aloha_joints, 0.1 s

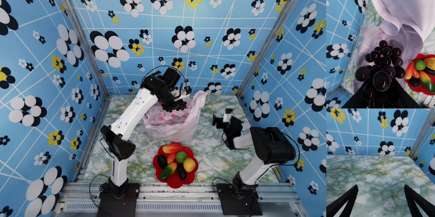R joints -1 98 25 59 0 -1, 423 -312 115, 97 -2 -24, -2 -100 2, 92. L joints -39 110 133 -81 0 31, 344 29 315, 39 -32 -86, -89 -38 -26, 43. Camera -136 78 842, 65 0 -76, 0 -100 0
[-0.680, 1.926, 2.317, -1.418, 0.002, 0.549, 0.46, -0.010, 1.713, 0.443, 1.031, 0.007, -0.015, 1.00]

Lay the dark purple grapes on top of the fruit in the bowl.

[-0.672, 1.805, 2.166, -1.460, 0.046, 0.619, 0.35, -0.010, 1.713, 0.443, 1.031, 0.007, -0.015, 1.00]
